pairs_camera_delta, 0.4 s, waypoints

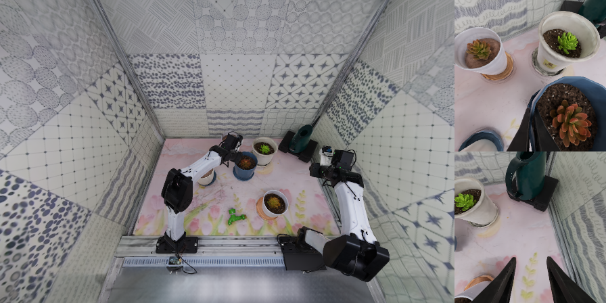R 454 89 762, 12 -2 99, 98 13 -12, 45. L 59 24 893, 38 6 92, 85 38 -38, 7. Camera 887, 0 -62 -78

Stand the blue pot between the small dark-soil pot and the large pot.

R: position x=+0 y=+0 z=+0 grip=+1 | L: position x=+120 y=+27 z=-25 rotation rx=+0.4 ry=+7.6 rz=+9.8 grip=-7
